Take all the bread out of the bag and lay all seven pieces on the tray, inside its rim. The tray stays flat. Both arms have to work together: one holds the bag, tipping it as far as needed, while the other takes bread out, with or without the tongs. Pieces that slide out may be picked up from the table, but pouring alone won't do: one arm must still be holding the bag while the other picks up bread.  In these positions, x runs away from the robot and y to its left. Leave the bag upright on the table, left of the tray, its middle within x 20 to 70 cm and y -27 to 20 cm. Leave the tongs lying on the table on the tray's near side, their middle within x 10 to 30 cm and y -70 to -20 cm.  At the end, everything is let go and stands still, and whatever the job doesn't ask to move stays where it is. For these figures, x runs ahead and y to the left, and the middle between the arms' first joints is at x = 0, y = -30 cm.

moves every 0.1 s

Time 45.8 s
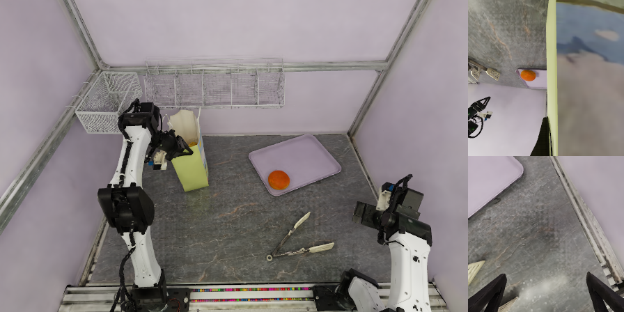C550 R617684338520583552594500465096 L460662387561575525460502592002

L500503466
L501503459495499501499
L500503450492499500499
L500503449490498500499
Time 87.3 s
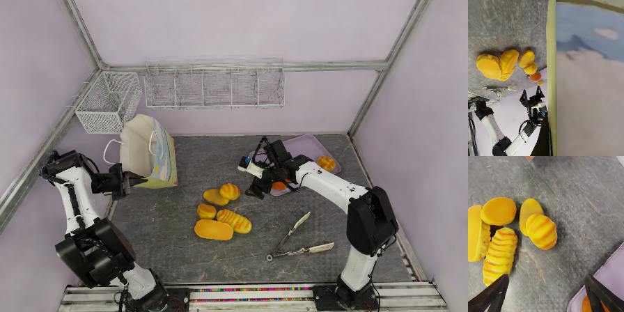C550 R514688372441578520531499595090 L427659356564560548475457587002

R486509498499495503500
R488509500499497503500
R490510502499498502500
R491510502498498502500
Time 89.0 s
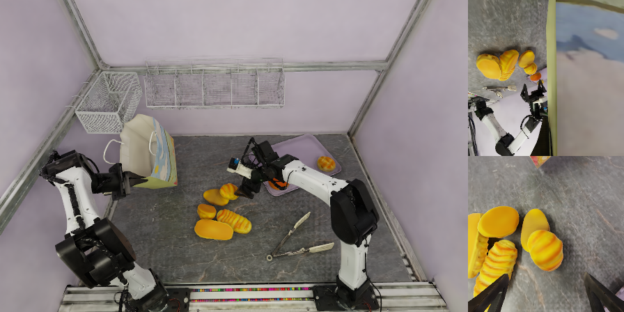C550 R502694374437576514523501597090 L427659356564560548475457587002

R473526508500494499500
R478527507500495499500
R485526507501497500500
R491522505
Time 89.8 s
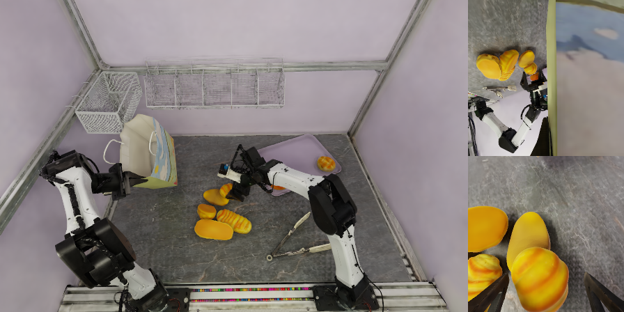C550 R494706378436576512518500598090 L427659356564560548475457587002

R501520496
R501519496
R501518497
R502519496
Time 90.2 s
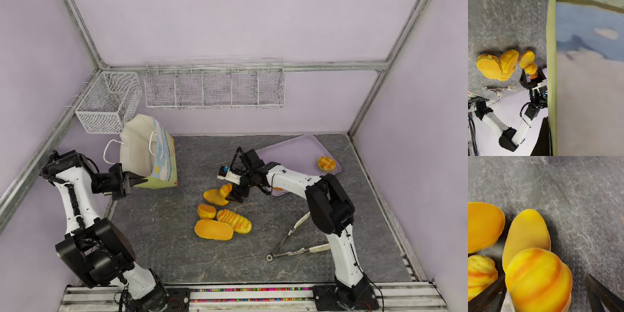C550 R493709378436576512518499598090 L427659356564560548475457587002

R502517495
R503515495
R503512495
R503511496
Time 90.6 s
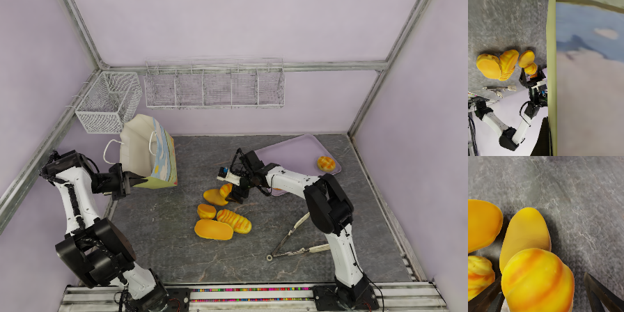C550 R493711378436576512518499598090 L427659356564560548475457587002

R503511495
R504510495
R503510495
R502507497
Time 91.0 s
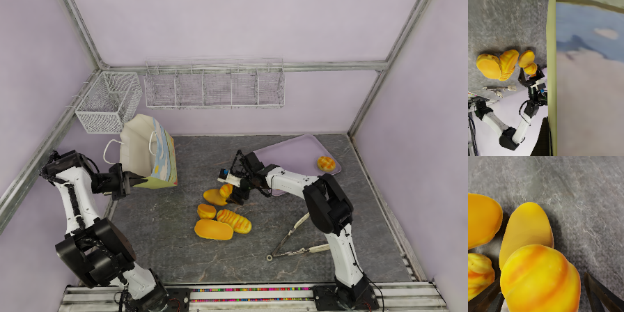C550 R494713377437577511518501598090 L427659356564560548475457587002

R501503499
hold
hold
R501499500501500500460
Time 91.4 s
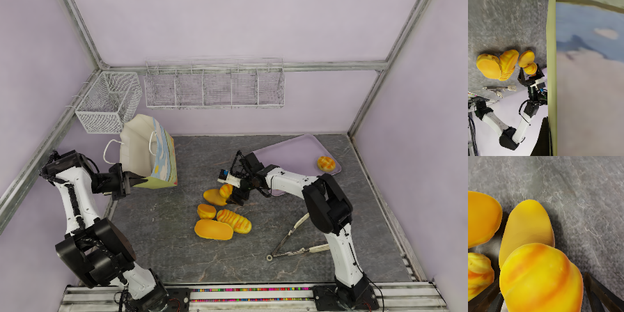C550 R494713377437577511518501598082 L427659356564560548475457587002

R501499500501500500460
R500499500501500500463
R500497501501500501479
R500497501501500501479
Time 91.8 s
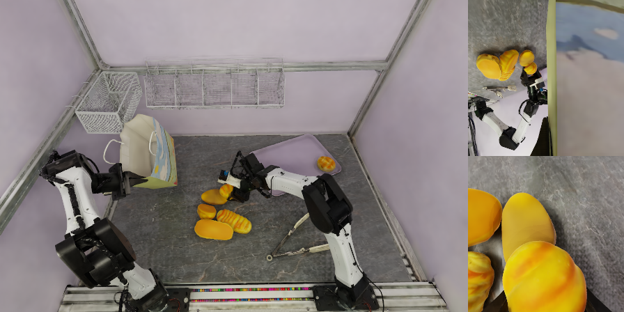C550 R494714376437577510517501598057 L427659356564560548475457587002

R500497501501500501479
R499496501
R499496501
R500496501
R499496501
R500496501
R500496501
R500497501
R500497501
R500497501
R500497501
R500497501
R500497501
R500497500
R499497500
R499473500
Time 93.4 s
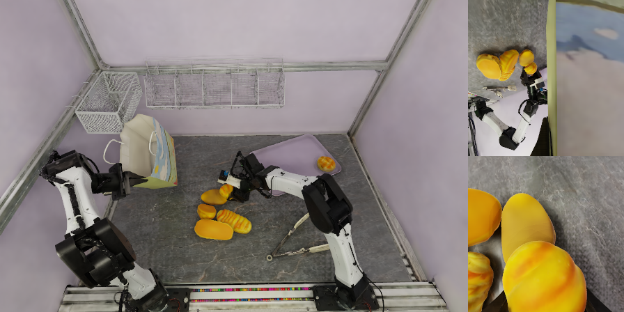C550 R494714376437577511517501598057 L427659356564560548475457587002

R500449501
R508436504499503499490
R515430509500507500490
R528453508496514497490
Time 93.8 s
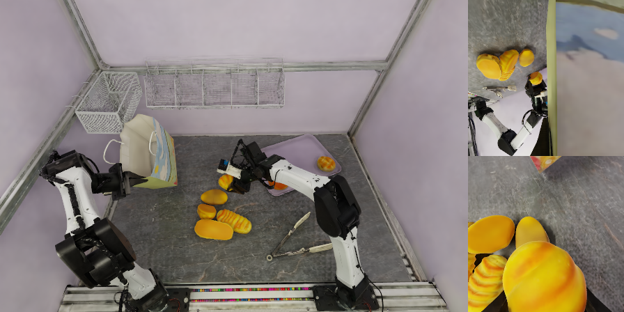C550 R495696378435575513519499598057 L427659356564560548475457587002

R541479510492521494490
R548498513489526492490
R551507515489529491490
R539509510491523492490
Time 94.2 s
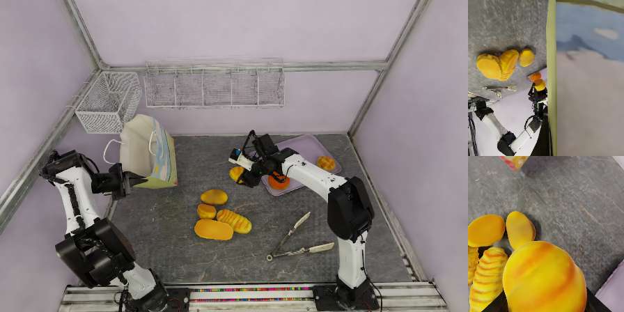C550 R507691382442578521539505592057 L427659356564560548475457587002

R539508510492523493490
R541505512493524493490
R535505509494520494490
R540503513494522494490
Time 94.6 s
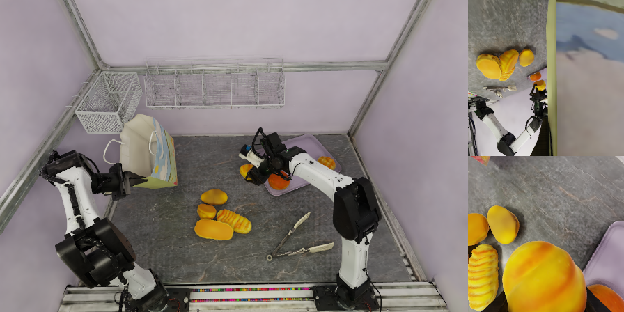C550 R516692385449582527556508583057 L427659356564560548475457587002

R543504513493524493490
R536505509494520494490
R540505510494522493490
R543504510493524493490
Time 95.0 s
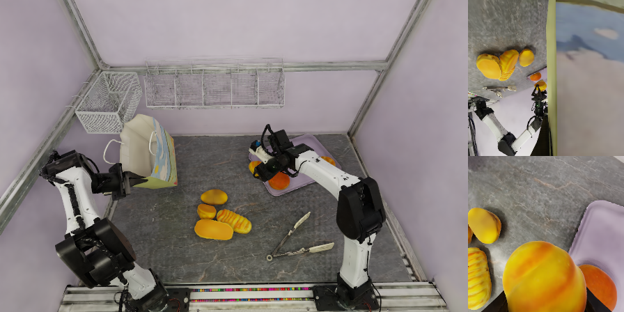C550 R526692389457585531570509571057 L427659356564560548475457587002

R536504508494520494490
R541503510494522493490
R543501512494524493490
R535499510496519494490
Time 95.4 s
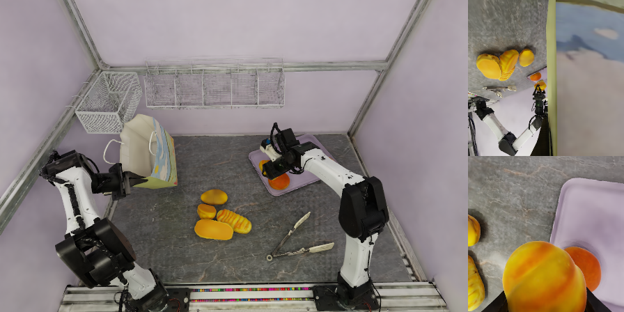C550 R536694391467589533582510556057 L427659356564560548475457587002

R539496514496522494490
R542496515496524494490
R534496513496520494490
R539500514495522494490
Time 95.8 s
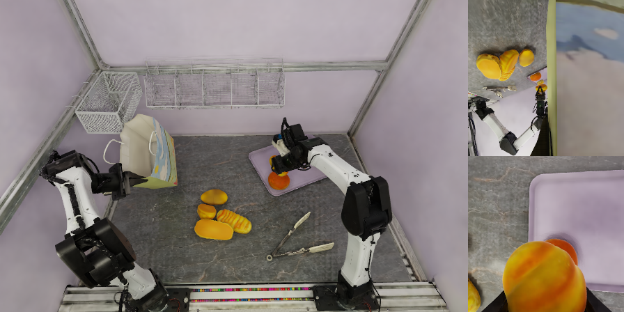C550 R546691395476590536591509539057 L427659356564560548475457587002

R542504513493523493490
R534507511493519493490
R540512512492522492490
R543516511490524492490
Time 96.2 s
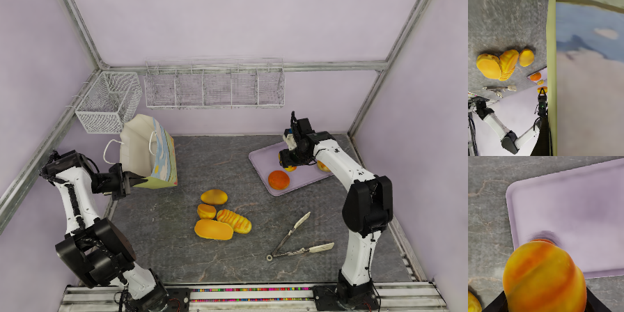C550 R555689399484592537597508523057 L427659356564560548475457587002

R535516508491519493490
R539518509491522492490
R540519508490524492490
R538531509491522492490
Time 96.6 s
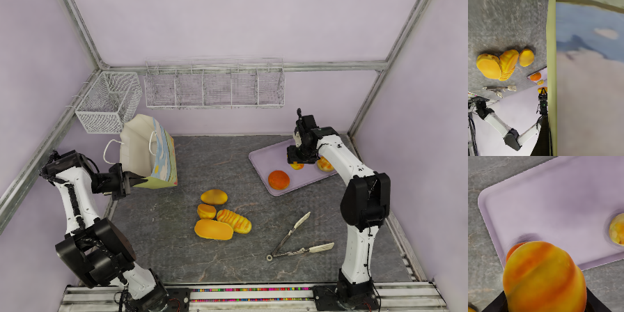C550 R564690403493594534600506504057 L427659356564560548475457587002

R538543508491520493490
R531543504492515493490
R521547502493510494490
R514548500495506494490
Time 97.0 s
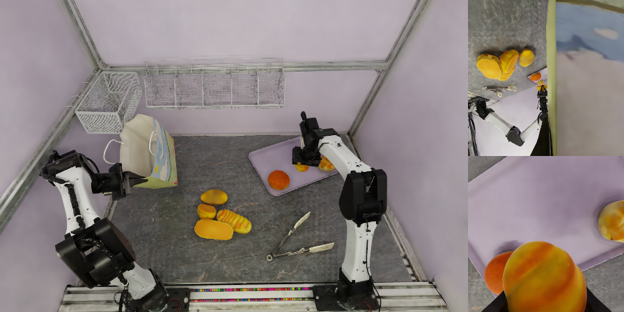C550 R571698404499595530600504492057 L427659356564560548475457587002

R510547500496505495490
R510544501497504495490
R509537504498504495490
R509531503498503495490
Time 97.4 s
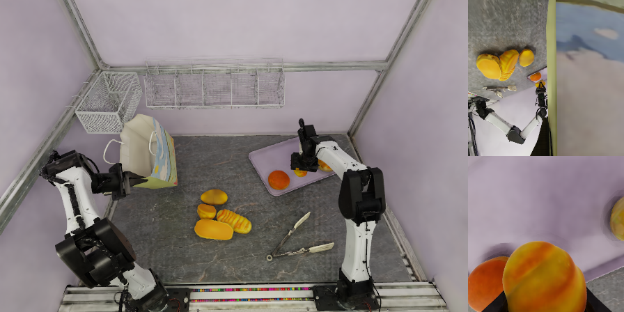C550 R571706404499595530599504491057 L427659356564560548475457587002

R509529502497503495490
R510529500497503495490
R510530499496503495490
R510531498495503495490
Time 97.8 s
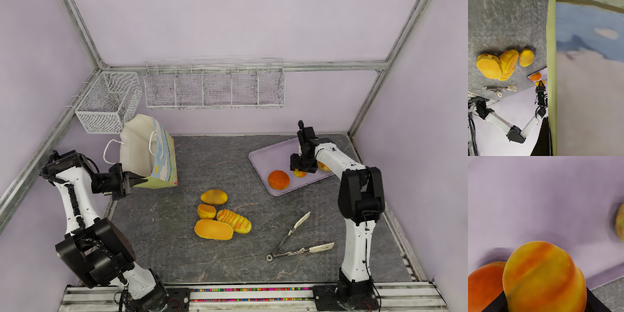C550 R571708405499595531599504491057 L427659356564560548475457587002

R510530498495504495490
R510530497495503495490
R510527496495503495490
R510524496496503495490
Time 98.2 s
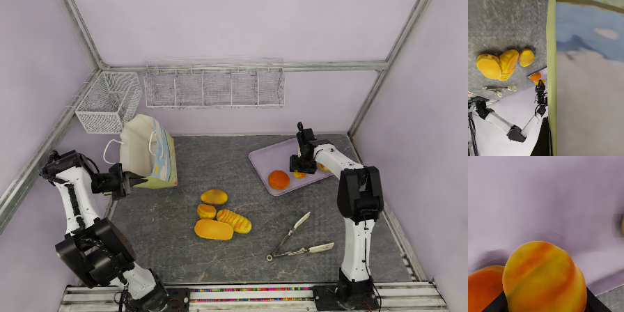C550 R571711405499595531599504491057 L427659356564560548475457587002

R510522497496503495490
R510521497495503495490
R510519497496503495490
R510519497496503495490
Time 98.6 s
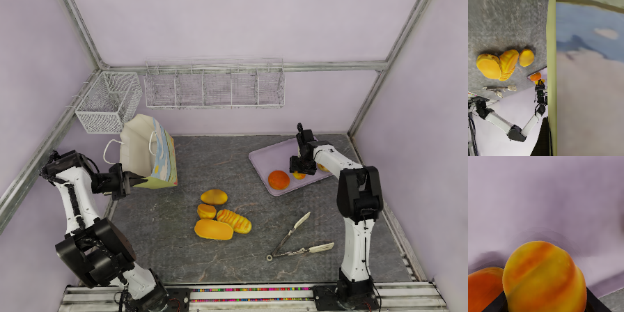C550 R571712405500595530599503490057 L427659356564560548475457587002

R509517497496503496490
R507511498497503497490
R504505498498502498490
R502501499
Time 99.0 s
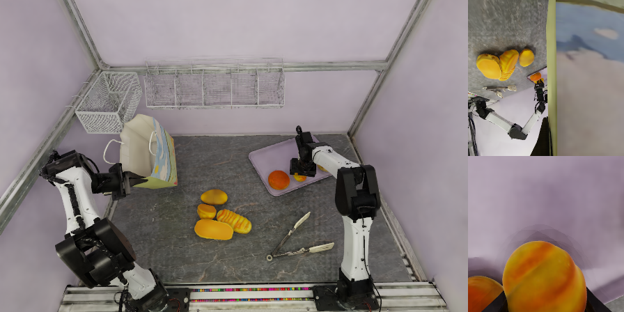C550 R573716405504596528599500488057 L427659356564560548475457587002

hold
hold
hold
hold
hold
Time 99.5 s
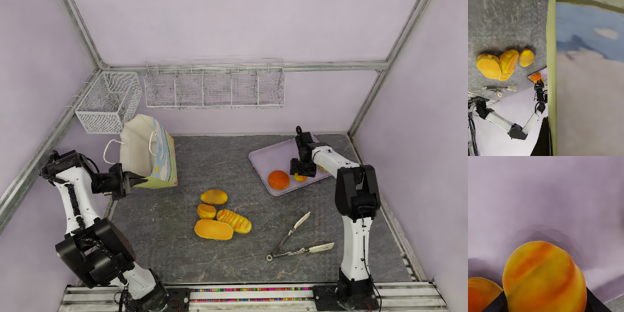C550 R574716404504596528599499488057 L427659356564560548475457587002

hold
hold
hold
R499499500501500501524
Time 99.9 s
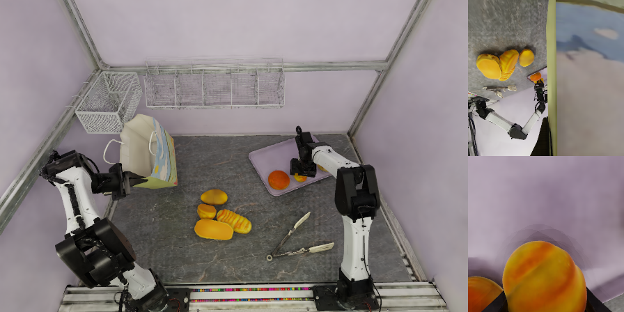C550 R574716404505596527599499488059 L427659356564560548475457587002

R499499501501500501524
R499499501501500501519
hold
hold
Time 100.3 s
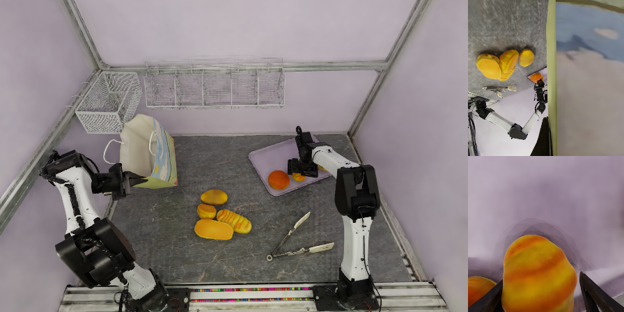C550 R574716404505596527599499487080 L427659356564560548475457587002

hold
hold
hold
R499477500
R500455500
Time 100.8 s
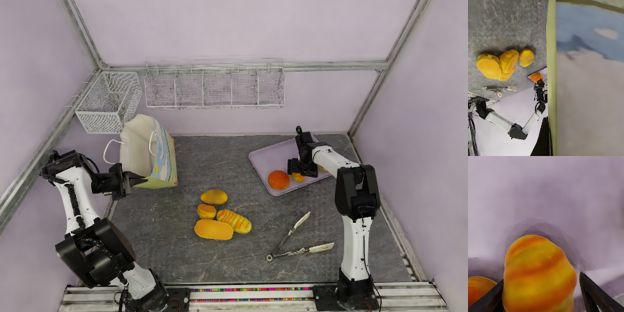C550 R574715404504596526599499487080 L427659356564560548475457587002

R493440493500497500500
R487430488502494500500
R478445473501487500500
R470460464500482500500
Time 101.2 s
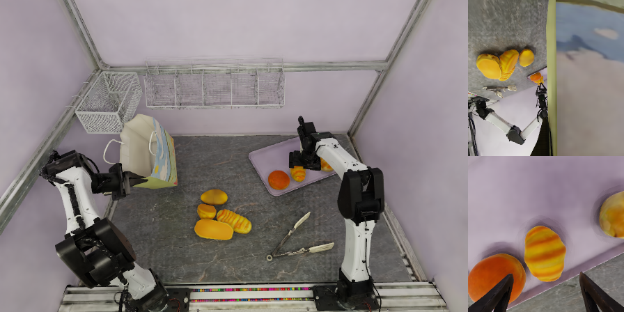C550 R571701402503596528600500491080 L427659356564560548475457587002

R471474467500482500500
R470487465499481499500
R471491466500480499500
R472491468501481500500
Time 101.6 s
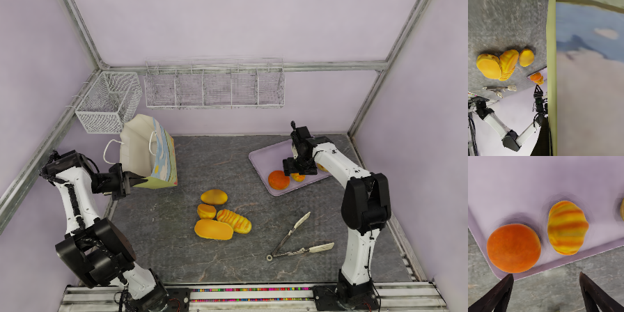C550 R563699391499597525600499508080 L427659356564560548475457587002

R468486470503480501500
R467483472504479501500
R469485474504481501500
R468487472504480501500
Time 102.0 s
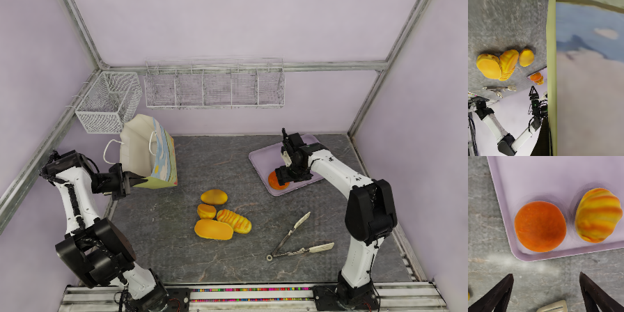C550 R554698382494597525597499526080 L427659356564560548475457587002

R468488470503479501500
R471489471503481501500
R469488470503480502500
R469488469503480502500
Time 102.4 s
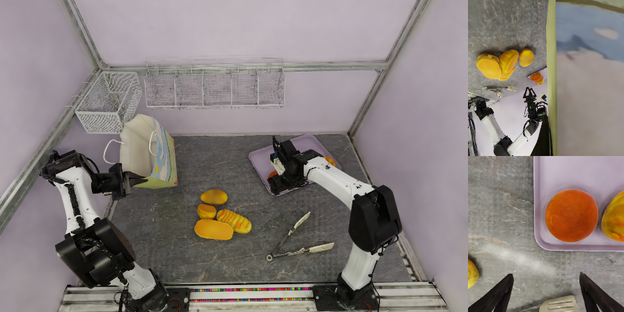C550 R545697373489597523590500543080 L427659356564560548475457587002

R471489470503481502500
R469489469503480502500
R468490468503480502500
R471490470503481501500
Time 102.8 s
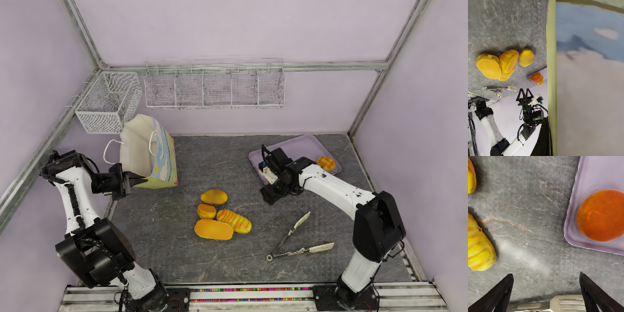C550 R536696363485596522581500559080 L427659356564560548475457587002

R470490469502481501500
R470490468502480502500
R473491469502481502500
R472491466502481502500
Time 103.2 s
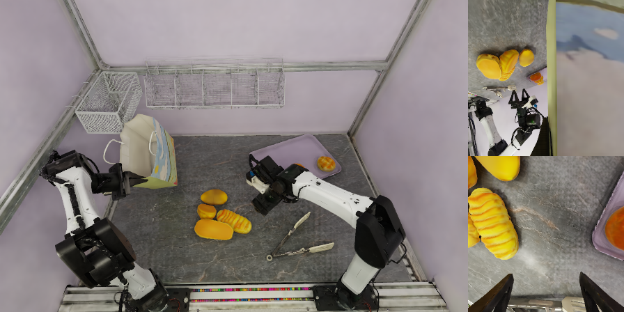C550 R527696354481596519569500572080 L427659356564560548475457587002

R473491468502481502500
R473491469502482502500
R482492478502487502500
R486492481501489502500
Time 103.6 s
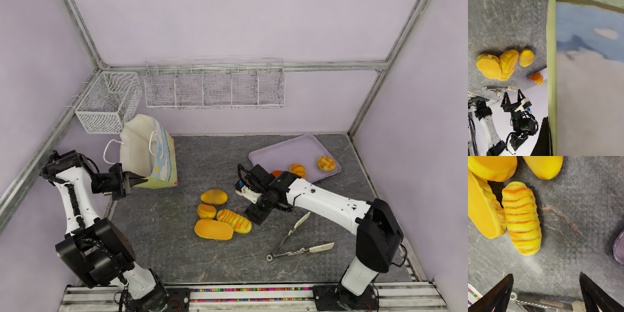C550 R519695346478596516558500582080 L427659356564560548475457587002

R487492483501490502500
R486491483501489502500
R487491483501489502500
R489491486502491501500
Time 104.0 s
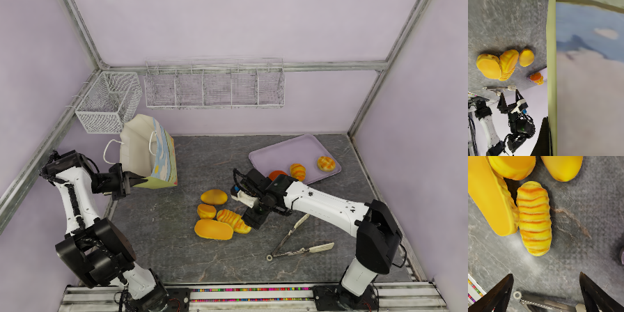C550 R516695342476596514552500586080 L427659356564560548475457587002

R490491488502492501500
R491491488502493501500
R491491490501493501500
R491491490501493502500
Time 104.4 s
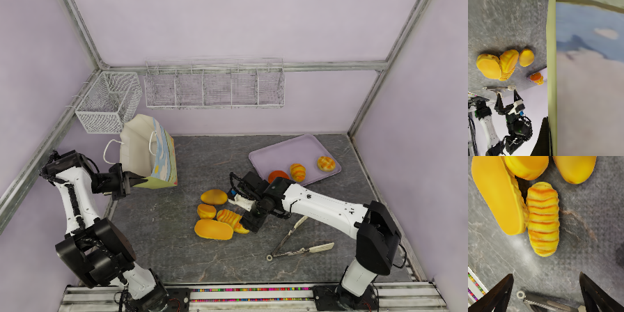C550 R514695340476596513548500588080 L427659356564560548475457587002

R493491492501494502500
R494491493501495502500
R495491495501496501500
R495491495501496501500
R495491496501496501500
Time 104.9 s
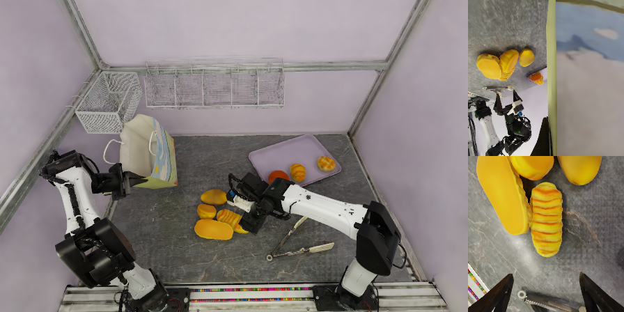C550 R513695339475596513546500589080 L427659356564560548475457587002

R496491496501496502500
R497491497501497502500
R498493498
R498493499
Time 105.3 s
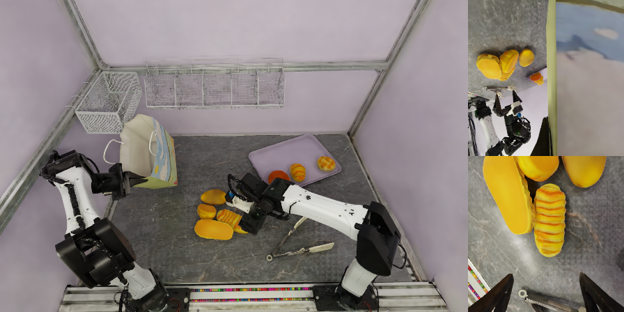C550 R513694338475596512543500590080 L427659356564560548475457587002

R499494499
R499496500
hold
hold
